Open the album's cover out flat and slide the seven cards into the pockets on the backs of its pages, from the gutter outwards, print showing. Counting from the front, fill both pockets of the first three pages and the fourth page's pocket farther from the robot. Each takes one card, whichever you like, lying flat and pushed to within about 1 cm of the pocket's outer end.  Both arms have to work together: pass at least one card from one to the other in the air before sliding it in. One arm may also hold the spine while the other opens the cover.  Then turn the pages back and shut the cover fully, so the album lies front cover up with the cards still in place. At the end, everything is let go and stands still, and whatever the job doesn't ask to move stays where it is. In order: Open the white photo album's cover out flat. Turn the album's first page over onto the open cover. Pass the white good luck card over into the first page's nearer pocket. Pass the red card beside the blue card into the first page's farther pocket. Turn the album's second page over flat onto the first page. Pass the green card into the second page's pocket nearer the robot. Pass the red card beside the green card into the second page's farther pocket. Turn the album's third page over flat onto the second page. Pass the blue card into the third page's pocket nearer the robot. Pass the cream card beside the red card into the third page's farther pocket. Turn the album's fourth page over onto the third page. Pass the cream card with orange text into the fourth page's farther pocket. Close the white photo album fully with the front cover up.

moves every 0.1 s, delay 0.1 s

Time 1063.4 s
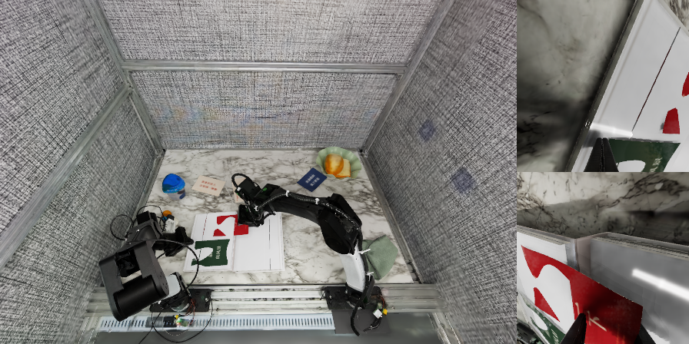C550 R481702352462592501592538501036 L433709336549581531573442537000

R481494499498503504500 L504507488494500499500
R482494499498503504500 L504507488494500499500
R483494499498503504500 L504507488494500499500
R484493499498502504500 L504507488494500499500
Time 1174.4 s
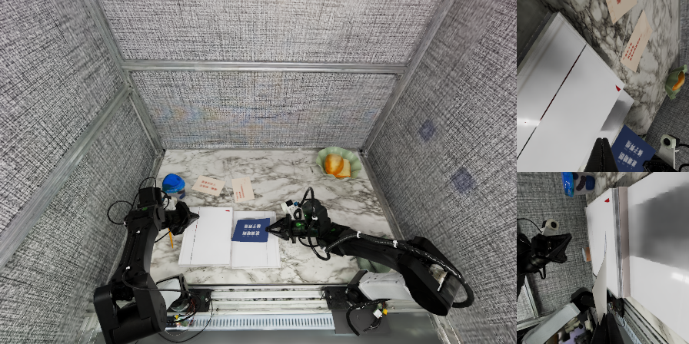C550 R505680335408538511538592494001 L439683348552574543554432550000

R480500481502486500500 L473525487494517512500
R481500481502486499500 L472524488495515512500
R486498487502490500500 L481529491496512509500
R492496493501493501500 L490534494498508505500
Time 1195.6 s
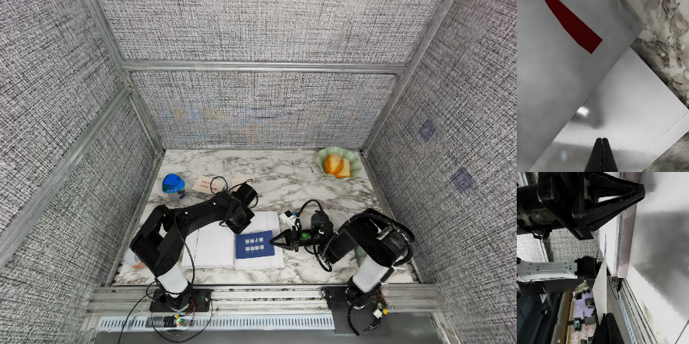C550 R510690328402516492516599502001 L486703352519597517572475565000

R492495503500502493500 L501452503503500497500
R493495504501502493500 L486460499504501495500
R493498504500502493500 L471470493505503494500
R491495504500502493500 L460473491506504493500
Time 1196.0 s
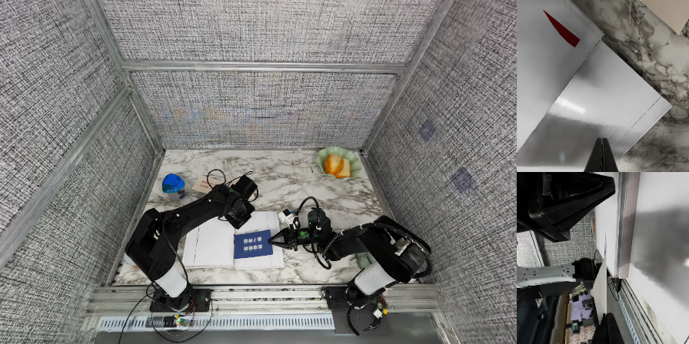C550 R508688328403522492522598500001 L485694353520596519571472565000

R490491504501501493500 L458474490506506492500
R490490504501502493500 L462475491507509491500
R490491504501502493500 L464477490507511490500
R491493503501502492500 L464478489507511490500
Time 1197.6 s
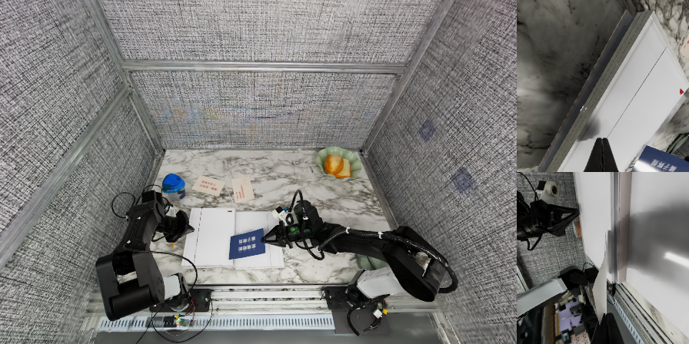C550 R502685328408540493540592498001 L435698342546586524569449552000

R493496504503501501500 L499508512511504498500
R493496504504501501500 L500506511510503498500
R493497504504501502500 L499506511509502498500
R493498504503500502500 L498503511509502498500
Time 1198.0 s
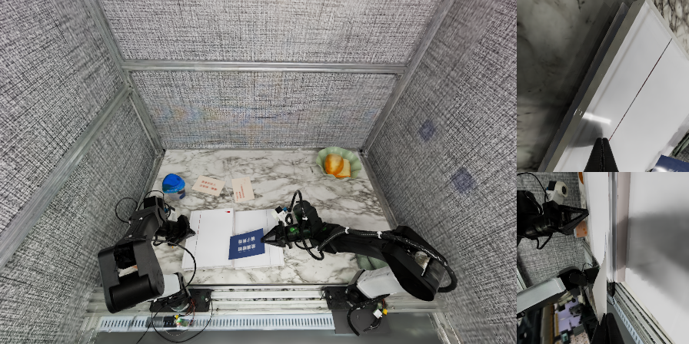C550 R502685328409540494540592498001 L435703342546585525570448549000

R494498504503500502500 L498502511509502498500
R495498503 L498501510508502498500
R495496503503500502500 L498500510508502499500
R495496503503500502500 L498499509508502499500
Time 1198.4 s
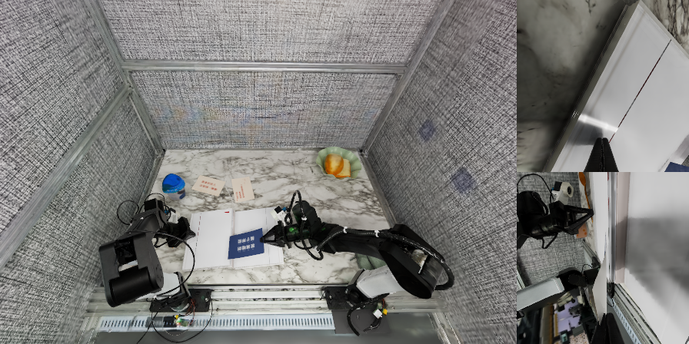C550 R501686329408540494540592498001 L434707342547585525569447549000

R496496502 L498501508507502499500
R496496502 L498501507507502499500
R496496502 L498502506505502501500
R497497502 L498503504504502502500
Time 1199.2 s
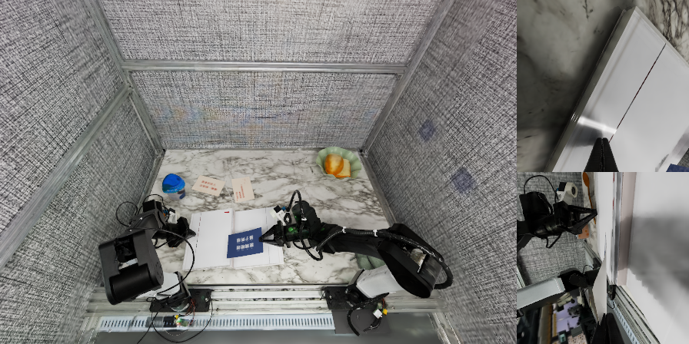C550 R500686329408539495539592500001 L434707343549583528567444548000

L497504502503502503500
L497504502503502503500
L497504502503502503500
L496504502503501503500
L496504502503501503500
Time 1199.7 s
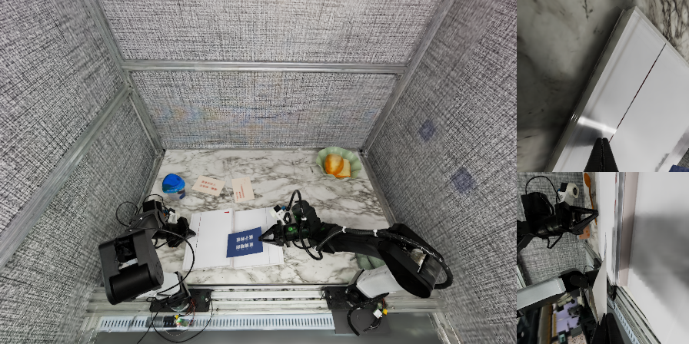C550 R500685329408538495538592501001 L434707343549582528567443548000

L496504502503501503500
L496504502503502503500
L496504502503502503500
L496504502503502503500
L497504502503502503500
L497504502503502503500
R500503497499499499500 L496504502503502503500
R499506495 L496504502503501503500
R500507496 L496504502503501503500
R501508497 L497504502502502503500
R502508499 L496504502502502503500
R502509499 L496504502502502503500
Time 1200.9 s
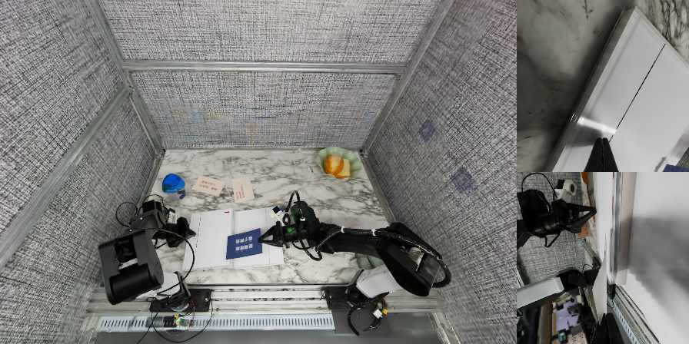C550 R499686329408539494539592500001 L434707343550582528567443548000

R503510499 L496504502502502503500
R504511498 L496504502502502504500
R505511497 L496504502502502504500
R505511497 L496504502502502504500
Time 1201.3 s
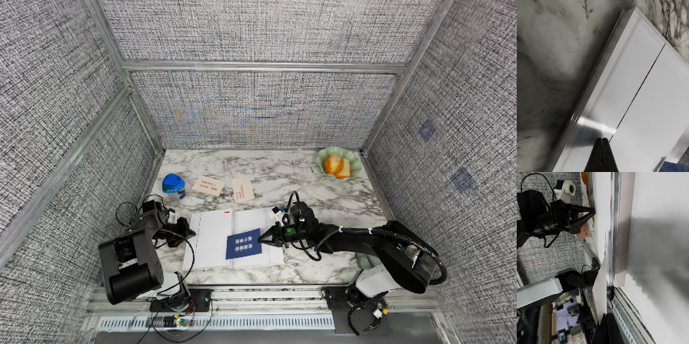C550 R499688329408539494539592501001 L434707343550582528567443548000

R505510498 L496504502502502504500
R506510498 L496504502502502504500
R506508498 L496504502502502504500
R506508498 L496504502502502504500
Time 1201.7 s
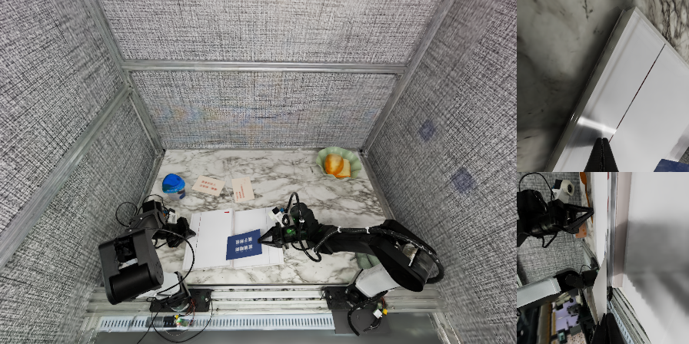C550 R499689329408539494539592501001 L434707343550582528567443548000

R505507497 L496504502502502504500
R505507497 L496504502502502504500
R505507497 L496504502502502504500
R506507498 L496504502502502504500
R505507498 L496504502502502504500
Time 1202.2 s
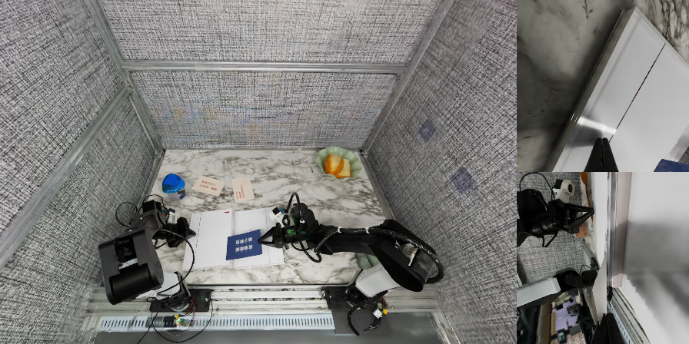C550 R499689328408538494538593502001 L434707343550582528567443548000

R504506497 L496504502502502504500
R503506497 L496504502502502504500
R503506498498499498500 L496504502502502504500
R503506498498499498500 L496504502502502504500
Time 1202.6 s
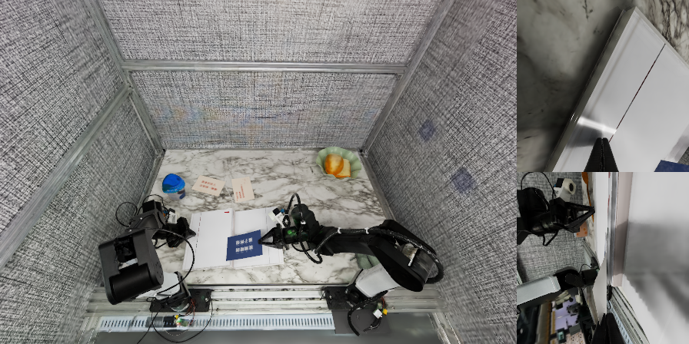C550 R500689328407537494537593502001 L434707343550582528567443548000

R503506499 L496504502502502504500
R502505499 L496504502502502504500
R501505499 L496504502502502504500
R501505499 L496504502502502504500
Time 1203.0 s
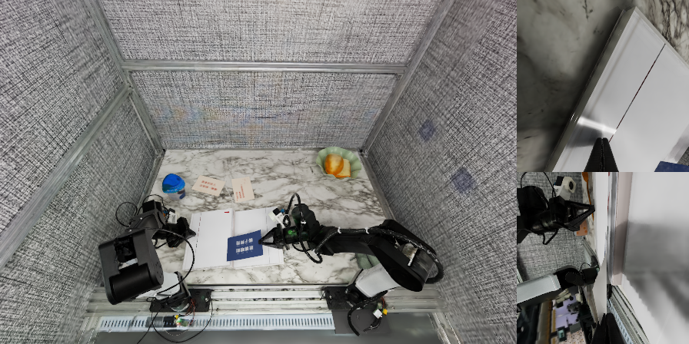C550 R500689328407537493537593502001 L434707343550582528567443548000

R501505499 L496504502502502504500
R501505499 L496504502502502504500
R501505499 L496504502502502504500
R501504500 L496504502502502504500
R501503500 L496504502502502504500
R501503500 L496504502502502504500
R501503500 L496504502502502504500
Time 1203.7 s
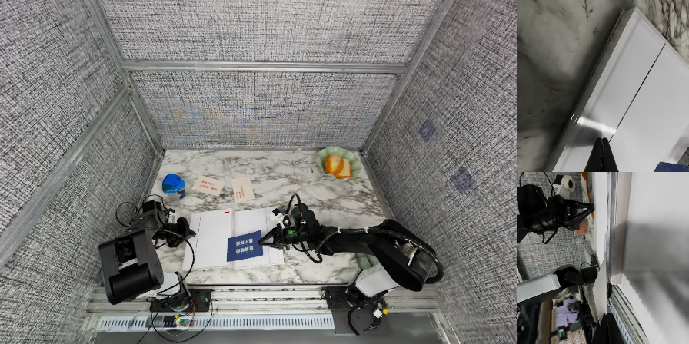C550 R500689328408537492537593502001 L434707343550582528567443548000

R501502500 L496504502502502504500
R501502500 L496504502502502504500
R501502500 L496504502502502504500
R501502500 L496504502502502504500
R500502500 L496504502502502504500
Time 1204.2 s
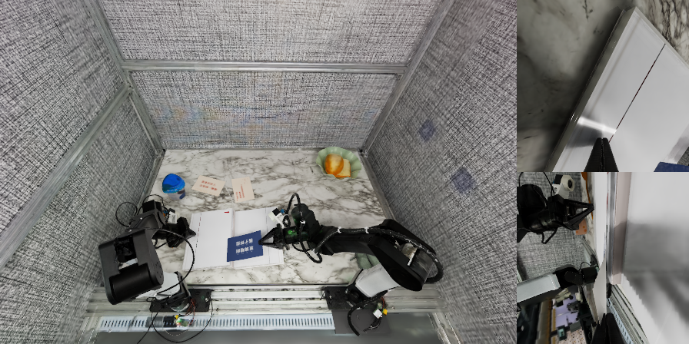C550 R500689328408538492537593502001 L434707343550582528567443548000

L496504502502502504500
L496504502502502504500
R501502501 L496504502502502504500
R502503501 L496504502502502504500
R501503502 L496504502502502504500
R500503503 L496504502502502504500
R499504503 L496504502502502504500
R497503503 L496504502502502504500
R495503502 L496504502502502504500
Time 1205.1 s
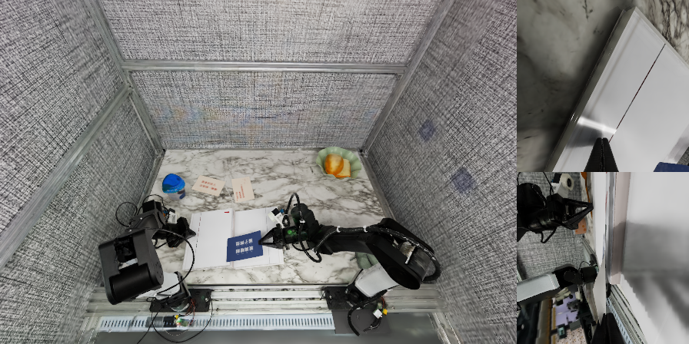C550 R500690328408537491537593503001 L434707343550582528567443548000

R493503502 L496504502502502504500
R493502504 L496504502502502504500
R491502503500503499500 L496504502502502504500
R492501503500503499500 L496504502502502504500
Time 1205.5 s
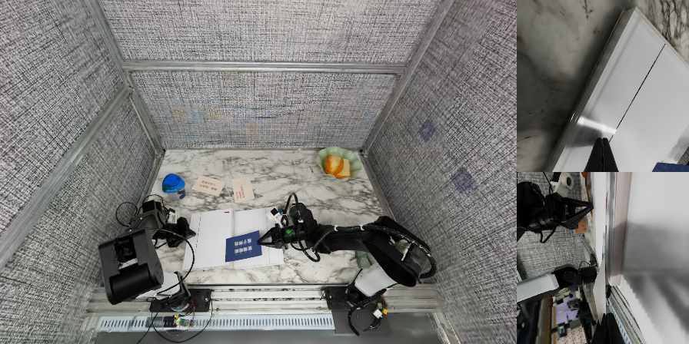C550 R499690328408537490537593503001 L434707343550582528567443548000

R492501503500504499500 L496504502502502504500
R494500504500504499500 L496504502502502504500
R496500504500504499500 L496504502502502504500
R497500505500504500500 L496504502502502504500
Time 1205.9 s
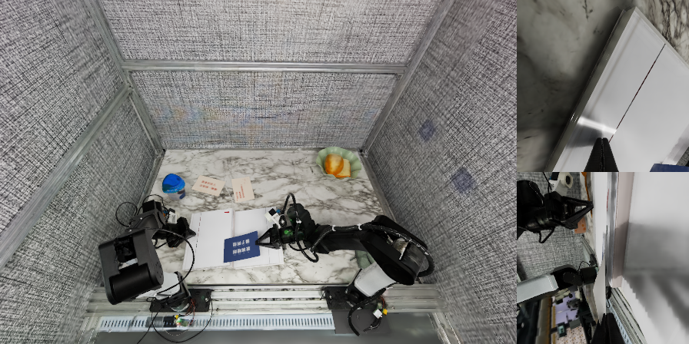C550 R497690328408538490538593503001 L434707343550582528567443548000

R497500505500504500500 L496504502502502504500
R497500505500504500500 L496504502502502504500
R497500505500504500500 L496504502502502504500
R498500505500503500500 L496504502502502504500
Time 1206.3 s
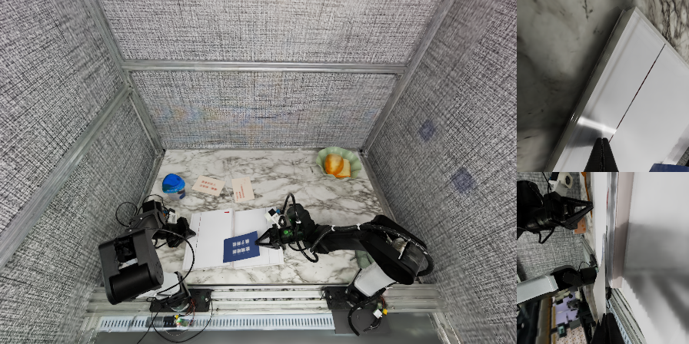C550 R497691328408538490538593503001 L434707343550582528567443548000

R499499505500503500500 L496504502502502504500
R500499504 L496504502502502504500
R500499504 L496504502502502504500
R500499503 L496504502502502504500
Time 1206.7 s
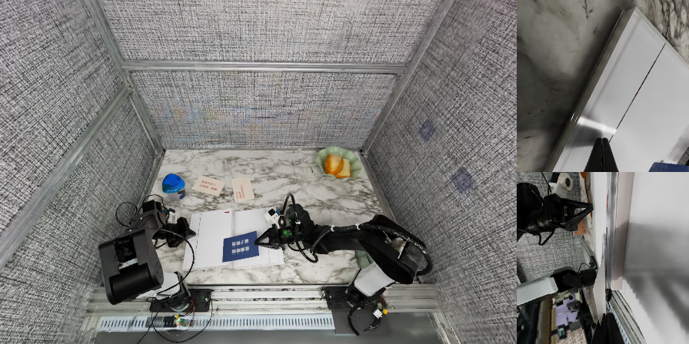C550 R496691328408538491538593502001 L434707343550582528567443548000

R500499502 L496504502502502504500
L496504502502502504500
L496504502502502504500
L496504502502502504500
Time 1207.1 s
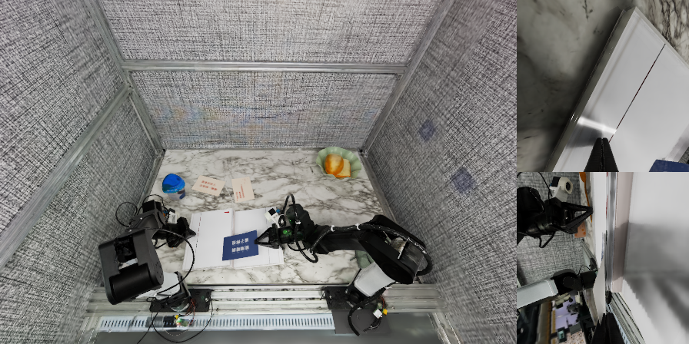C550 R496691329408538493538593502001 L434707343550582528567443548000

L496504502502502504500
L496504502502502504500
R504498499 L496504502502502504500
R507497498 L496504502502502504500
R507497497 L496504502502502504500
R509497496 L496504502502502504500
R510497496 L496504502502502504500
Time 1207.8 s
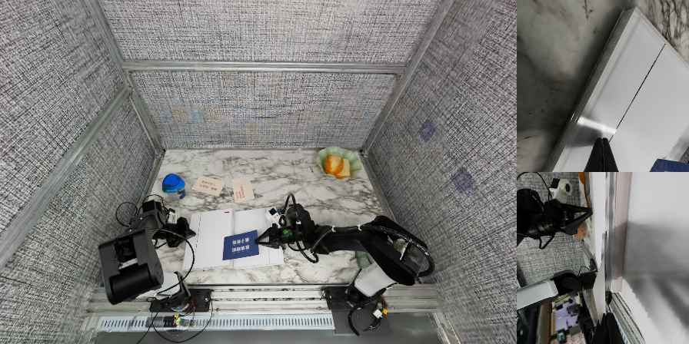C550 R497690329408539494539592501001 L434707343550582528567443548000

R511497496 L496504502502502504500
R511498495 L496504502502502504500
R511499494500497500500 L496504502502502504500
R509500494499496500500 L496504502502502504500
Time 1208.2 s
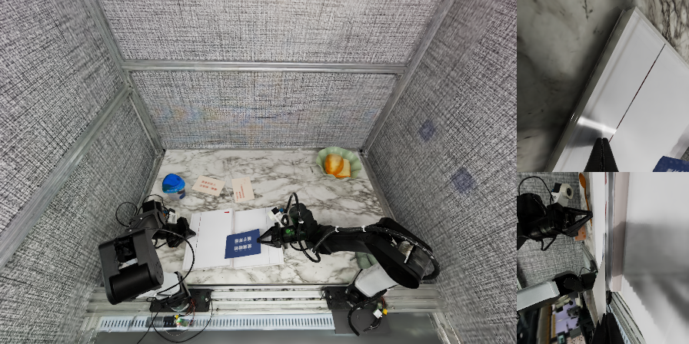C550 R499690330408538495538592501001 L434707343550582528567443548000

R508501493499496500500 L496504502502502504500
R506501493499496501500 L496504502502502504500
R506501492499496501500 L496504502502502504500
R505501492499496501500 L496504502502502504500
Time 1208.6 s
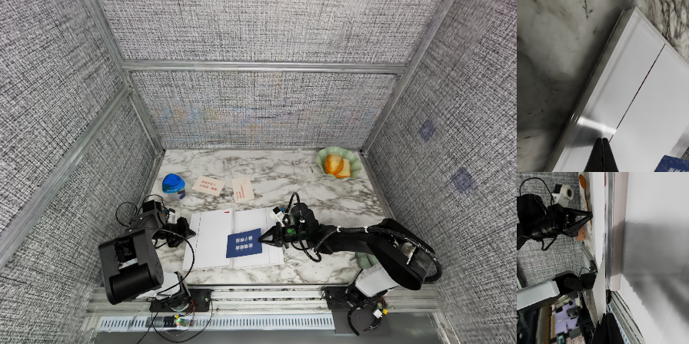C550 R500689330408539496539592501001 L434707343550582528567443548000

R505501492499496500500 L496504502502502504500
R505501492499496500500 L496504502502502504500
R505501492499496501500 L496504502502502504500
R504501492499496501500 L496504502502502504500
R502502493499496500500 L496504502502502504500
R500502494499497500500 L496504502502502504500
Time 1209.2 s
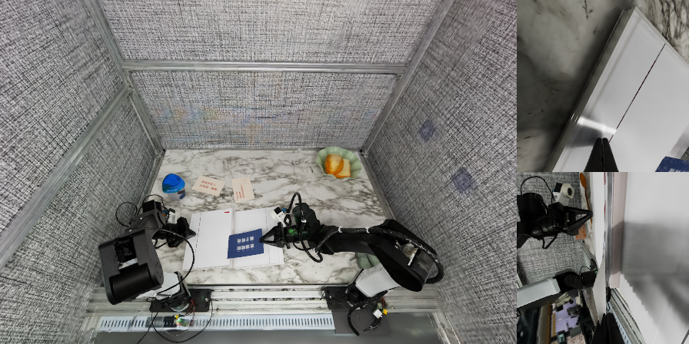C550 R501689330408538495538593501001 L434707343550582528567443548000

R500501495 L496504502502502504500
R500502496 L496504502502502504500
R500502497 L496504502502502504500
R500501498 L496504502502502504500
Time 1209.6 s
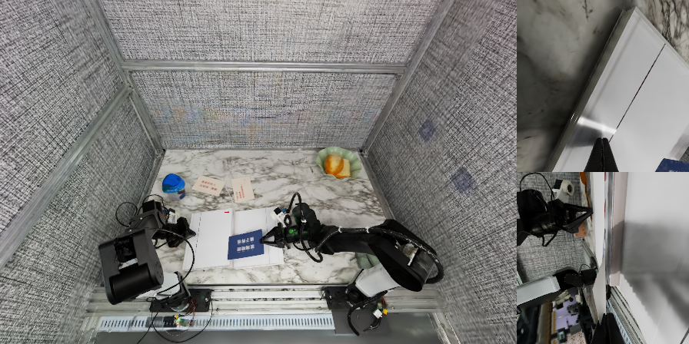C550 R501689329408538493538593502001 L434707343550582528567443548000

L496504502502502504500
L496504502502502504500
R499502500 L496504502502502504500
R498502500 L496504502502502504500
R496503500 L496504502502502504500
R493503500 L496504502502502504500
R491503500 L496504502502502504500
R488503501 L496504502502502504500
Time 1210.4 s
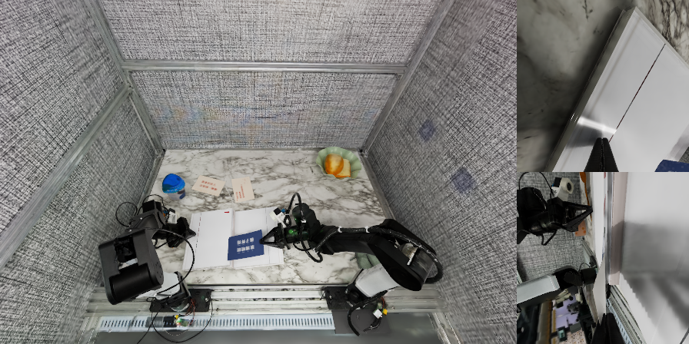C550 R501690328408538492538593502001 L434707343550582528567443548000

R487502502 L496504502502502504500
R486502503 L496504502502502504500
R488501504 L496504502502502504500
R488501505500503499500 L496504502502502504500
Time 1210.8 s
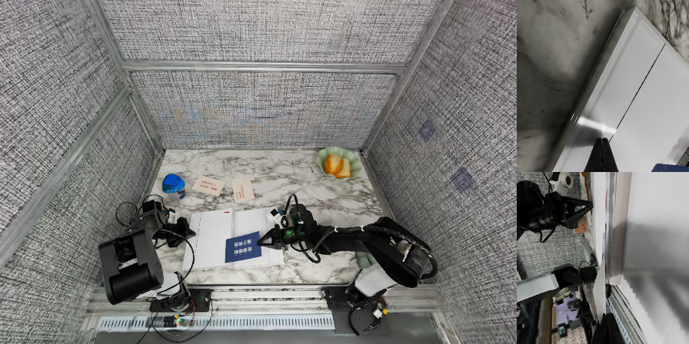C550 R498690327408537490537593502001 L434707343550582528567443548000

R487501506500503499500 L496504502502502504500
R489500507500504500500 L496504502502502504500
R491500507501504500500 L496504502502502504500
R493500508501504500500 L496504502502502504500
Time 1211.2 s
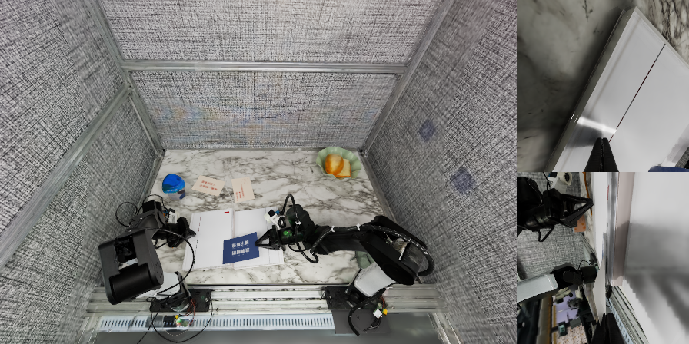C550 R496691327408538489538593502001 L434707343550582528567443548000

R494499508501504500500 L496504502502502504500
R494499508501504500500 L496504502502502504500
R494499508501504500500 L496504502502502504500
R495499508501504500500 L496504502502502504500
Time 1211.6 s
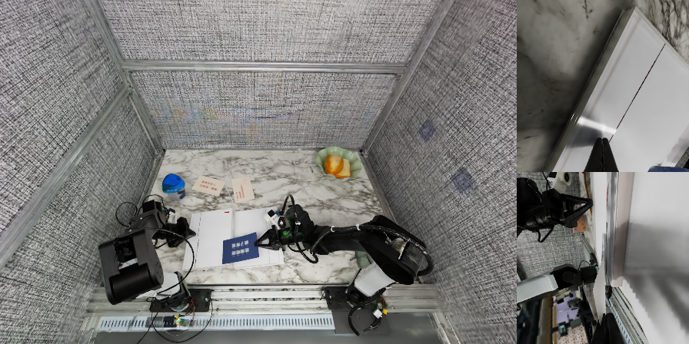C550 R496691327408538489538593502001 L434707343550582528567443548000

R496499508502504500500 L496504502502502504500
R498499507502503500500 L496504502502502504500
R499499506502503500500 L496504502502502504500
R500499506502502500500 L496504502502502504500
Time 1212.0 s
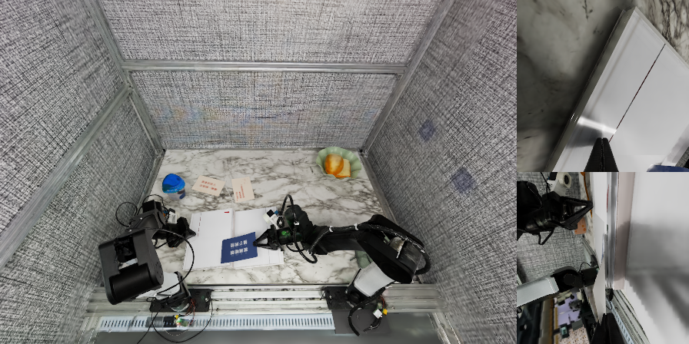C550 R495691327408538490538593500001 L434707343550582528567443548000

R500499505 L496504502502502504500
R500499503 L496504502502502504500
L496504502502502504500
L496504502502502504500
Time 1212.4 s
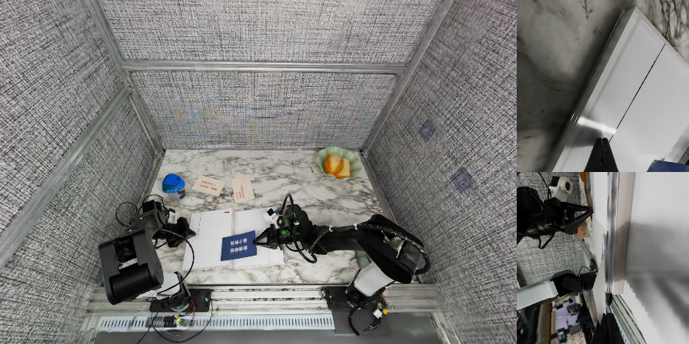C550 R495691328408538493538592502001 L434707343550582528567443548000

L496504502502502504500
L496504502502502504500
R500499498 L496504502502502504500
R500499498 L496504502502502504500
R500499498 L496504502502502504500
R500499498 L496504502502502504500
R500499498 L496504502502502504500
R500499498 L496504502502502504500
R498494497500499500518 L496504502502502504500
R496489497500499500518 L496504502502502504500
R493486498501499494531 L496504502502502504500
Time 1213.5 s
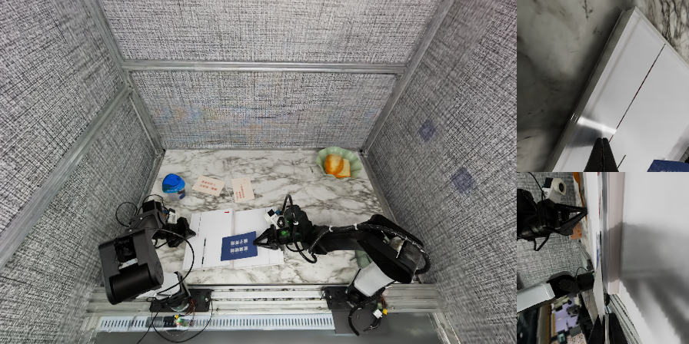C550 R496694328410543493543590498011 L434707343550582528567443548000

R487476500505498492519 L496504502502502504500
R484474502509497489510 L496504502502502504500
R488481503510497486500 L496504502502502504500
R493493501508497483500 L496504502502502504500
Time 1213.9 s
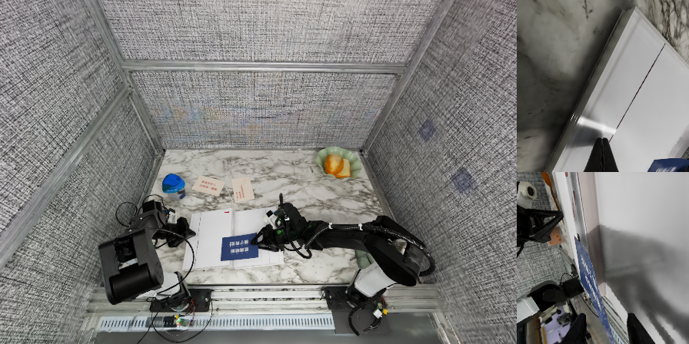C550 R495695328419558494559581495035 L434707343550582528567443548000

R496498501507497481500 L496504502502502504500
R495499501507497481500 L496504502502502504500
R494500502506497480500 L496504502502502504500
R493496502506497481500 L496504502502502504500
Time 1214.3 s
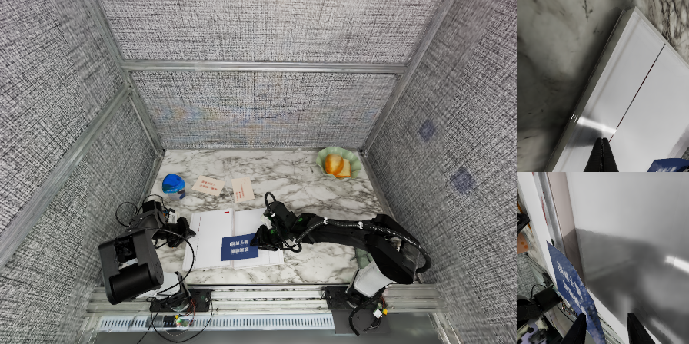C550 R496698328438578495578562497035 L434707343550582528567443548000

R491492503505497481500 L496504502502502504500
R492491502504497486500 L496504502502502504500
R492490502504497490500 L496504502502502504500
R492491501503497497500 L496504502502502504500
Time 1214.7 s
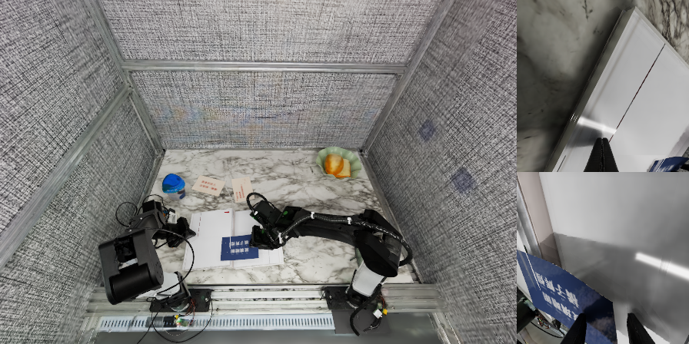C550 R496699328460591497592540500035 L434707343550582528567443548000

R490491501502498501500 L496504502502502504500
R482492500502498504500 L496504502502502504500
R475492501502498505500 L496504502502502504500
R467494500502498506500 L496504502502502504500
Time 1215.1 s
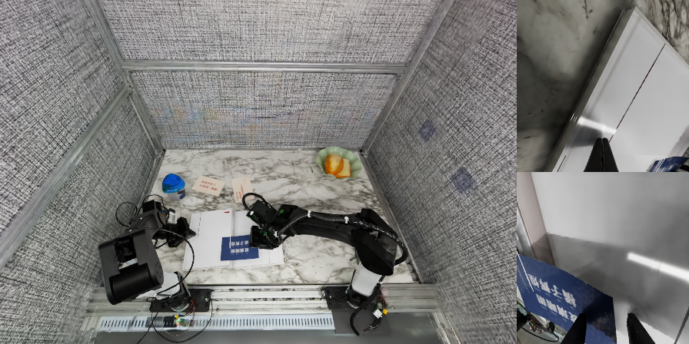C550 R496699328464593497593536501035 L434707343550582528567443548000

R460495499501498507500 L496504502502502504500
R455496498501498508500 L496504502502502504500
R452496497501498509500 L496504502502502504500
R445498497501498512500 L496504502502502504500
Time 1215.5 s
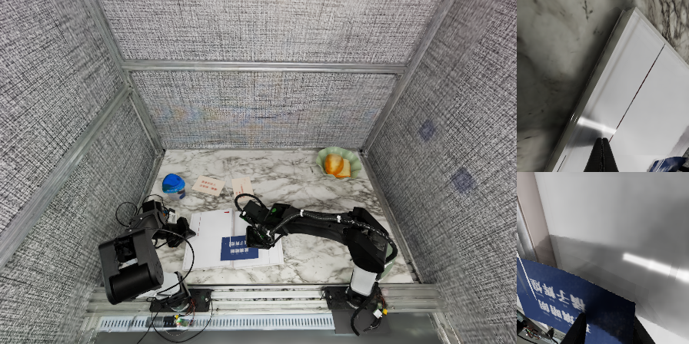C550 R493699328470596498596530501035 L434707343549582528567443547000

R442499497501498514500 L497504501502502503500
R444500497501498514500 L498504500502502503500
R447499496500497514500 L499505499501502503500
R454499496500498513500 L499504498501502502500
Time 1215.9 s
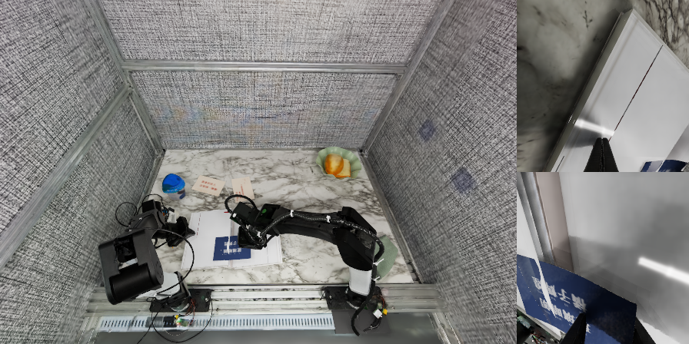C550 R485700328469595499595531502035 L433707344549582530568443547000

R462498496499498512500 L499504498501502502500
R467497496499498510500 L499505498500502503500
R471496496499498509500 L499505498500502503500
R472496496499498509500 L498505498500501503500
